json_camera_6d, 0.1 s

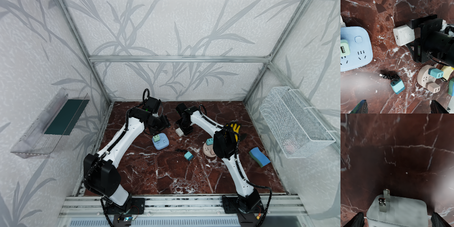R 88 117 985, -11 50 86, 56 75 -36, 72. L -32 81 775, 42 32 85, 81 -55 -19, 65. Camera 864, 1 -63 -78
{"right": {"position": [0.088, 0.117, 0.985], "rotation": [0.823, -0.440, 0.360, 0.558, 0.748, -0.359], "gripper": 0.072}, "left": {"position": [-0.032, 0.081, 0.775], "rotation": [-0.407, -0.774, 0.485, 0.813, -0.549, -0.194], "gripper": 0.065}}

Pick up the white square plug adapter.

{"right": {"position": [0.088, 0.117, 0.985], "rotation": [0.823, -0.440, 0.359, 0.557, 0.749, -0.358], "gripper": 0.069}, "left": {"position": [-0.032, 0.082, 0.775], "rotation": [-0.407, -0.773, 0.486, 0.814, -0.549, -0.191], "gripper": 0.066}}
